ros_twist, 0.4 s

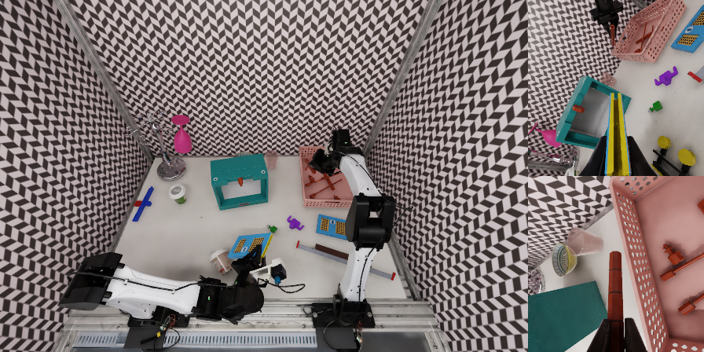R 517 -247 180, 52 41 -75, -24 -77 -59, 14. L 142 -34 206, 91 -36 -19, -36 -49 -80, 14. Camera -119 -55 878, 64 1 -77, 0 -100 -1

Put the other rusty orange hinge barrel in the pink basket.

right_twist: {linear: {x: 0.118, y: -0.015, z: -0.077}, angular: {x: -0.17, y: -0.17, z: -0.15}}
right_gripper: {position: 0.000}
left_twist: {linear: {x: 0.000, y: 0.000, z: 0.000}, angular: {x: 0.00, y: 0.00, z: 0.00}}
left_gripper: {position: 0.000}
